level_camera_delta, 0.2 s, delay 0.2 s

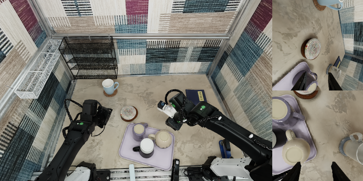R 171 691 357, -24 90 36, 60 -15 79, 54. L -162 706 409, 34 67 66, 40 -74 54, 37. Camera 883, -1 78 63, 100 1 0

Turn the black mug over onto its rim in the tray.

R581481549526536521501 L500500500500500500499
